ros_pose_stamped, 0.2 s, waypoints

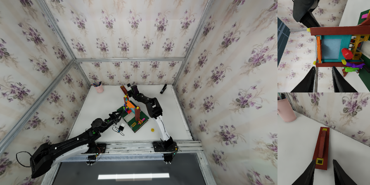R 570 34 80, 70 52 -48, 60 -80 0, 36. L 211 58 234, 66 -75 1, 3 1 -100, 35. Camera -128 -71 883, 65 -1 -76, -2 -100 0
right_pose: {position: {x: 0.5700, y: 0.0342, z: 0.0799}, orientation: {x: -0.818, y: -0.271, z: -0.482, w: 0.159}}
right_gripper: {position: 0.0361}
left_pose: {position: {x: 0.2105, y: 0.0584, z: 0.2341}, orientation: {x: -0.235, y: 0.662, z: -0.662, w: 0.261}}
left_gripper: {position: 0.0355}

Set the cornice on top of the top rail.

right_pose: {position: {x: 0.5750, y: 0.0477, z: 0.0708}, orientation: {x: -0.809, y: -0.281, z: -0.488, w: 0.167}}
left_pose: {position: {x: 0.2105, y: 0.0584, z: 0.2341}, orientation: {x: -0.234, y: 0.662, z: -0.663, w: 0.261}}
left_gripper: {position: 0.0362}
